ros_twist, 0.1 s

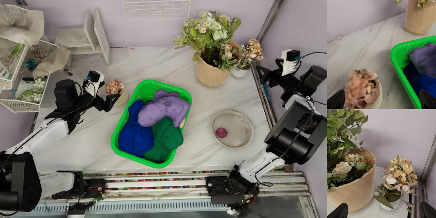R 435 -472 222, 92 34 -18, 35 -94 -1, 91. L 359 183 178, 69 -62 -37, -66 -75 2, 91. Camera -99 -29 859, 47 -1 -88, -2 -100 0

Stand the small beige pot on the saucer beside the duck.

right_twist: {linear: {x: 0.000, y: 0.000, z: 0.000}, angular: {x: 0.00, y: 0.00, z: 0.00}}
right_gripper: {position: 0.091}
left_twist: {linear: {x: 0.004, y: 0.076, z: -0.073}, angular: {x: -0.06, y: -0.05, z: 0.08}}
left_gripper: {position: 0.091}
